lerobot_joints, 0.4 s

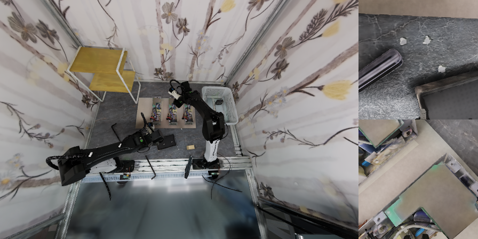R joints 20 120 98 -42 -21 -25, 454 -76 99, 26 48 -84, 78 -62 -11, 9. L joints -61 81 50 -43 -12 -63, 168 70 70, 31 -13 -94, 2 -99 14, 5. Camera -5 -37 856, 38 -9 -92, -2 -100 8
{"right_j1.pos": 19.7, "right_j2.pos": 119.9, "right_j3.pos": 97.8, "right_j4.pos": -41.7, "right_j5.pos": -21.0, "right_j6.pos": -25.3, "right_grip.pos": 10, "left_j1.pos": -61.1, "left_j2.pos": 81.5, "left_j3.pos": 50.0, "left_j4.pos": -42.9, "left_j5.pos": -11.6, "left_j6.pos": -63.5, "left_grip.pos": 5}

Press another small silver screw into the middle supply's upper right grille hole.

{"right_j1.pos": 15.4, "right_j2.pos": 132.4, "right_j3.pos": 112.5, "right_j4.pos": -48.1, "right_j5.pos": -33.5, "right_j6.pos": -53.2, "right_grip.pos": 0, "left_j1.pos": -64.1, "left_j2.pos": 106.8, "left_j3.pos": 77.2, "left_j4.pos": -44.6, "left_j5.pos": -12.1, "left_j6.pos": -66.1, "left_grip.pos": 1}
